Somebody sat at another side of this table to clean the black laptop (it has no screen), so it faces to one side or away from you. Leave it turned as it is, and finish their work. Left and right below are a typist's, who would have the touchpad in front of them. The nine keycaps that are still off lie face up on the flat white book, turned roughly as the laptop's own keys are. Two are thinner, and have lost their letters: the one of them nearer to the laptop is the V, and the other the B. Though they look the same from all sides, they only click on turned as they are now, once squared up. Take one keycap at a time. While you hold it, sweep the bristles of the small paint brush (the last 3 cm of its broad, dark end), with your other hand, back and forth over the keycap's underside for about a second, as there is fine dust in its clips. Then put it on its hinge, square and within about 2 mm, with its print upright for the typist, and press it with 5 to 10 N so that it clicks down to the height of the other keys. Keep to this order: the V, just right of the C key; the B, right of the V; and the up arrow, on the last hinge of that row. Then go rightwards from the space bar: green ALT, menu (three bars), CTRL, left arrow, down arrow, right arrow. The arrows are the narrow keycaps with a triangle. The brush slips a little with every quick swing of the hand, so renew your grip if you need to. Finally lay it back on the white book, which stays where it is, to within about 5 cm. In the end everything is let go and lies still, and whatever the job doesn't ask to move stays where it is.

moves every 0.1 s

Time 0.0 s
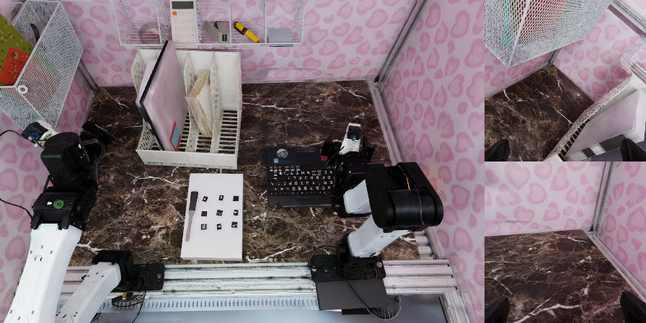C560 R576685379524512596597492477093 L397644354461532587571451550093

R494499497496500501460 L506505495497503501460
R488498494492499502460 L513509491494505501460
R480495490487499503460 L523517484489509503460
R475497487482500504476 L529521478485512504474
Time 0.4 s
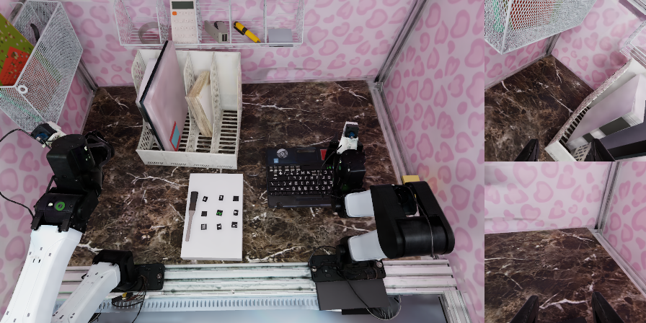C560 R571682377520517596598493480039 L402648352468538587575455548038

R480506489480502503485 L522518478486509504483
R482515485475503503500 L519520476485509505500
R482521481472504502500 L520519475485509505500
R484515482476503502500 L518513477488508505500
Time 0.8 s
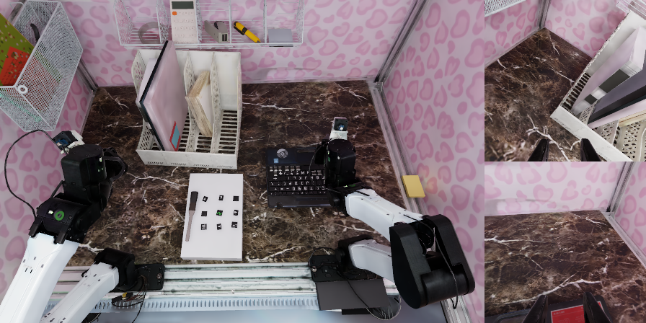C560 R562681375517535592599493484031 L412655345479550584584465542028

R484509481477503502500 L519514476487508505500
R484508479476504502500 L518515475486507505500
R484505481479504502500 L515513478488505505500
R483502480480504502500 L515516477487505505500
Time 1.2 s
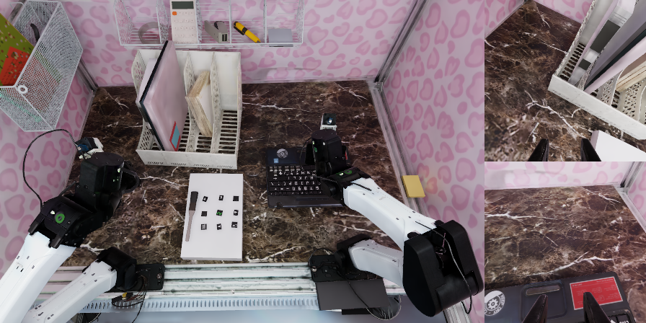C560 R554681371515553583599493487031 L421661339488561579590473534028

R484505478478504502500 L515519476486506506500
R486505480480504501500 L513515479488505505500
R484504479480503501500 L513515479487506505500
R482505477478503502500 L515516478487506505500
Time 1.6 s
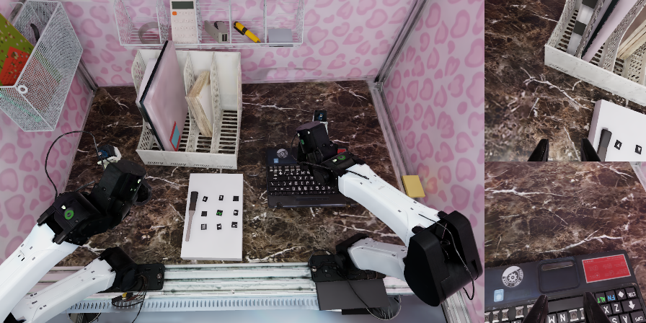C560 R547681367513568572599493488031 L428667332494571570594482527028

R483503480481503502500 L514514481489506505500
R481502479480502502500 L516516480488507505500
R479503476478502502500 L517518479487507505500
R481502479481501502500 L516515481488507504500
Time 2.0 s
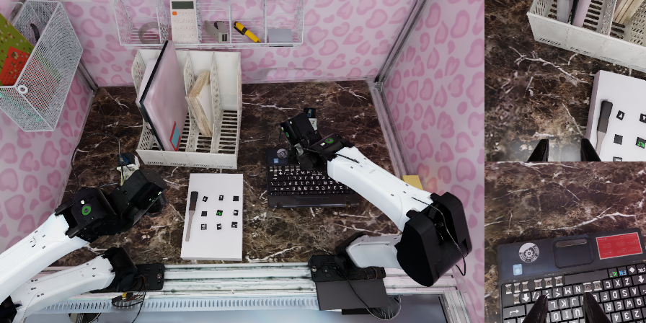C560 R539680363511580558599494489031 L435674326497580560598490518028

R479502478480501503500 L518517479486508503500
R479503475478501503500 L520519478485509503500
R480502478480501502500 L519516480487509502500
R478502476479501502500 L520519480486509503500
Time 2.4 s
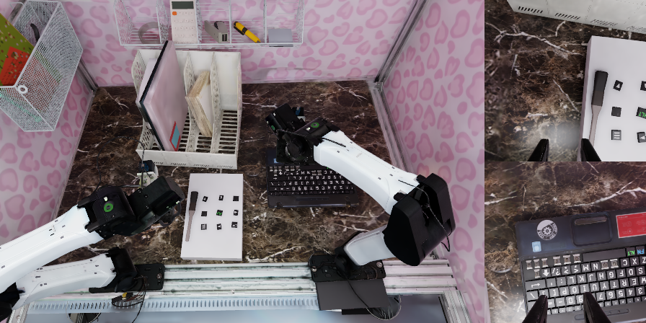C560 R531680359508590543599496490031 L442681321499588548599496509028

R478502474478501502500 L520522479485510503500
R481501477480500502500 L518520481487509503500
R480503476480500502500 L516520483488509502500
R482504475480500502500 L513520485490508502500
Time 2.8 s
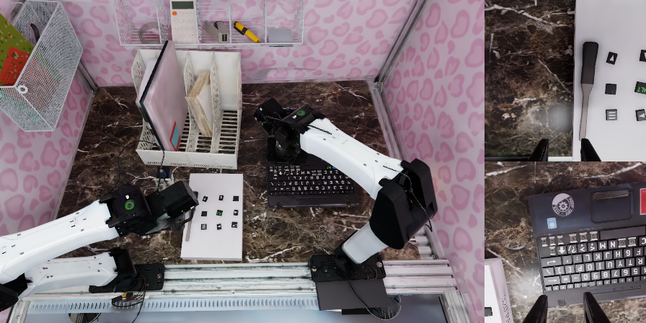C560 R524681355504596527600498491031 L448687316501593536600499501028

R481504476481500501500 L511520487490508502500
R487502480485500501500 L507514490493507502500
R491503482487500500500 L504511493495506502500
R493503484488500500500 L501509495496505502500
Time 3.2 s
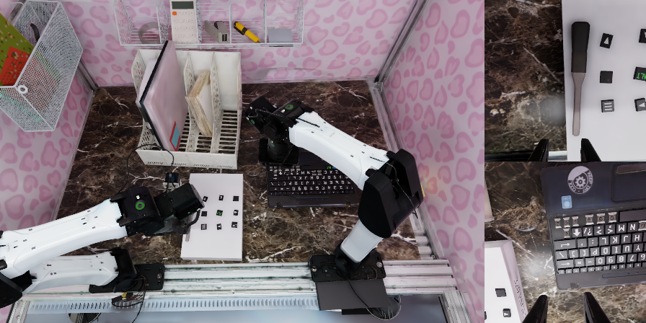C560 R519682352501599514600500492031 L451691313502596529600499496028

R492504486489500500500 L500509496496504503500
R492504487490500500500 L499509496497504503500
R493503487491500499500 L499508497497504503500
R495503489491500499500 L497506497498503503500
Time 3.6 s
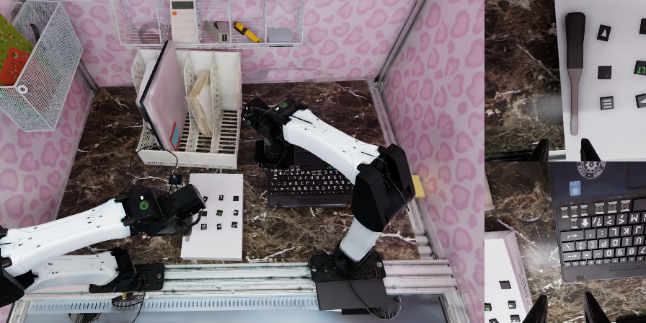C560 R516684351500600508600501492031 L451693312503596527600499494028

R497505490491499499500 L497504498499502503500
R499505491491499499500 L496503498499502503500
R501503492493500499500 L495503498499501503500
R502500494495500499500 L495503499499501503500
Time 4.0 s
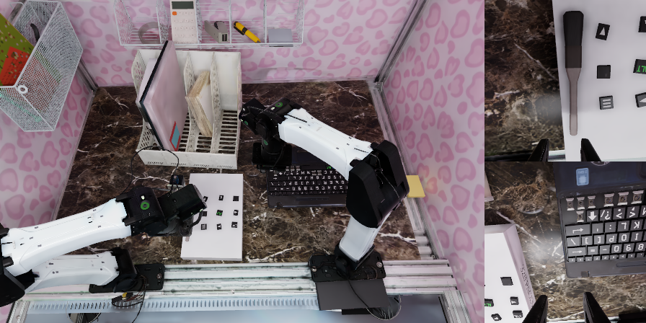C560 R514686349499600501600501492031 L452693312503596526600499493028

R502498494497499498500 L496502498499501503500
R503498495497499498500 L496502499
R503498495497499498500 L497501499
R504498496498500498500 L498500499
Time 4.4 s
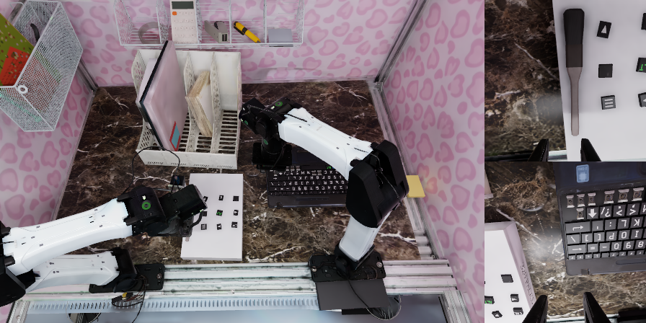C560 R514685348499600500600501492031 L451694312502597526600500492028

R503500497
R502500498
hold
hold
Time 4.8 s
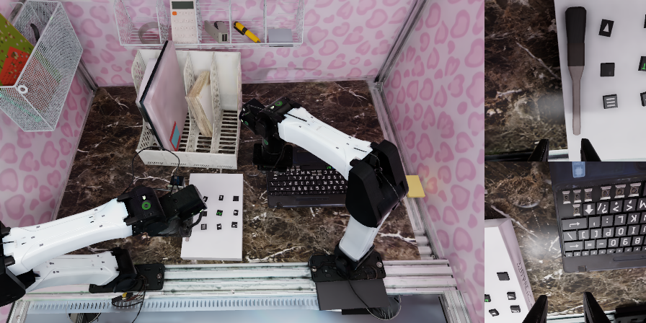C560 R515685348500600499600500492031 L451694312501597525600501492028

hold
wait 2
L504511498
L507522495501498499500
L507522495
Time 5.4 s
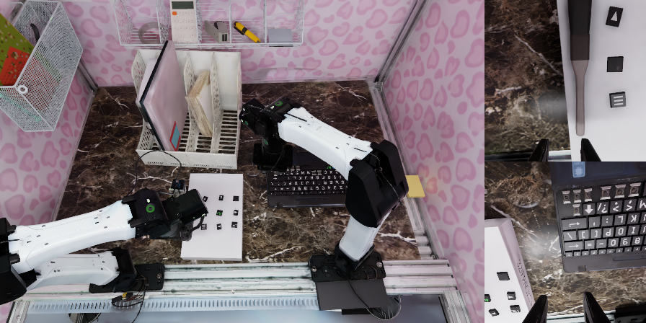C560 R515685348500600499600500492031 L450698310498597523600504491028

L510520498502497497500
L512516501503496496500
L511518501503497496500
L510516501503497497500
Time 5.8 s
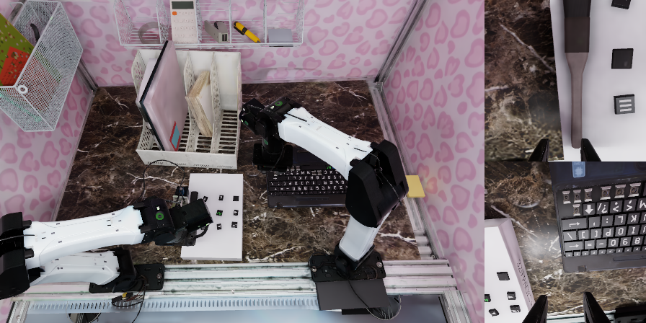C560 R515685348500600499600500492031 L452704308498597524600504493028

L509512503503497496500
L509509504503498496500
L507509504503499497500
L505507503503499497500
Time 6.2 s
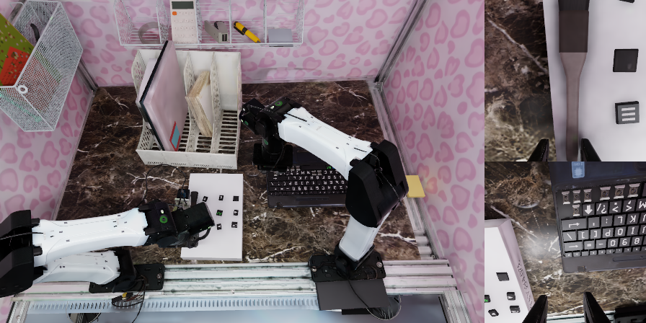C560 R515685348501600499600499492030 L453708309499597524600503494028

L504508503502499498500
L504508503502499498500
L503509502
L503509502
L503508502
L503508502
L503508502
L503508502
L503508502
L503508502
L503508502
L503508502
L503508502
L503508502
L503508502
L503508502
R491504496 L505506503502499500500
R483507491 L507503505502499501500
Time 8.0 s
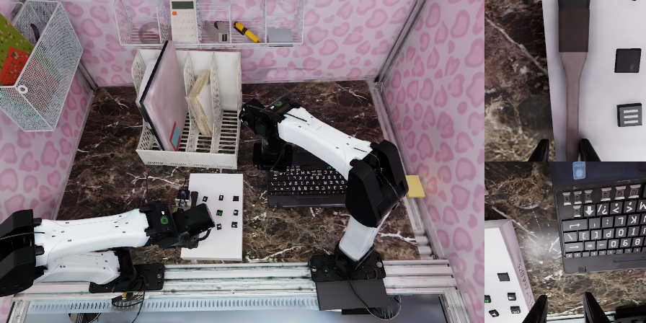C560 R514686348500600499600500493030 L453708309498597525600503494027

R472513486499499500500 L507503505502499501473
R465517482 L507502505502499500473
R467517483 L501503505502499501490
R466518484500502501500 L500491503502499500491
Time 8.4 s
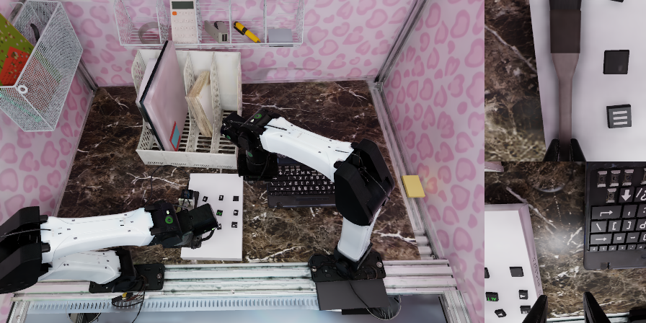C560 R505691342502600498600498497030 L455708309498597525600503493010

R465519484 L500478503502499500491
R467519485 L501470504
R468522486501502501500 L502470504502506499491
R470523487 L499478503502514499491
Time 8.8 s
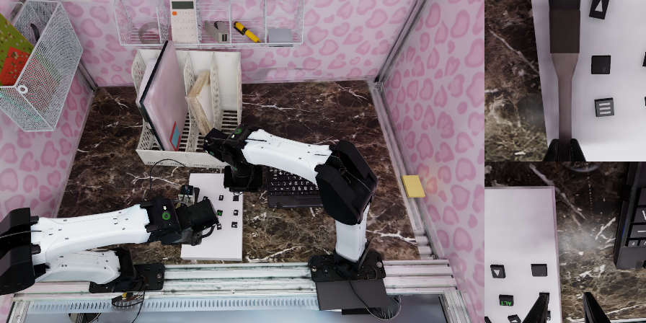C560 R495697337502600498600498498030 L455702309499597526600503491009

R478517492 L496487502501513500491
R486515495 L496490503501517500491
R491514497 L497492502500521500491
R495511497 L497493502499525499491
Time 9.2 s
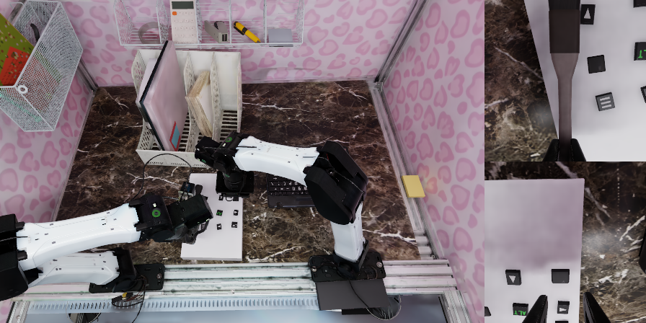C560 R490701336500600500600500497030 L454699311503596526597504476010

R498510496 L496495501499528499491
R502508495 L495497501499530499491
R504507495 L497498500499531499491
R504507494 L498498501499531498491
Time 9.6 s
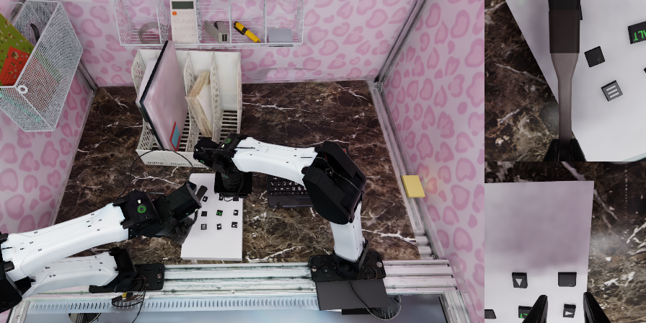C560 R489702337499600501600501497030 L450698312508597523589504454010

R504507494498501498500 L499498501499532498491
R504506495 L500499501499532497491
R503504496 L501498501499532496491
R501502498 L502499501500533496491
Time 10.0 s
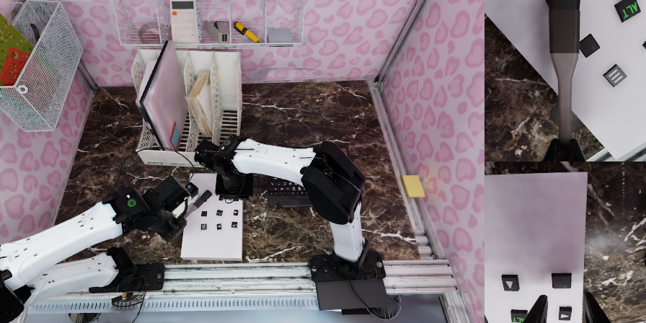C560 R490703336500600499600500496030 L447699313513598518574502433010

L503498501500533496491
L503499500500533495491
L503498501500533495491
L502499501500533495491
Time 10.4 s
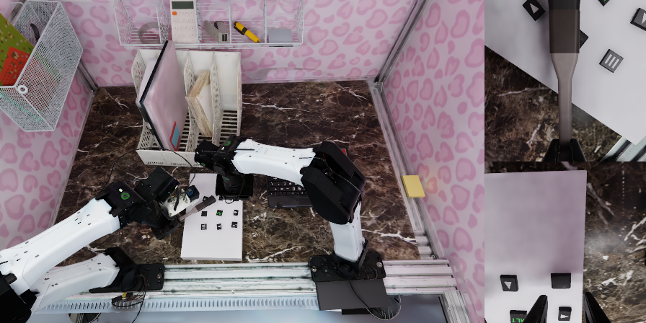C560 R490703335501600499600499496030 L445699315518598512554501416010

L502499500500533495491
L504500499500529495491
L505499498500526495491
L507497498500519495491
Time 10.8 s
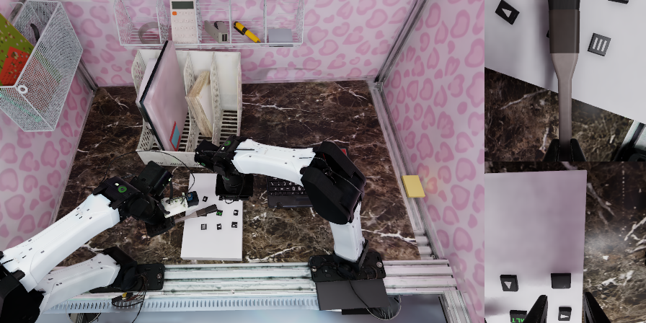C560 R490703335501600499600499496030 L444700315521598506533499406010

L508496499500512495491
L509495499500507495491
L509495500501505495491
L508495501501503495491
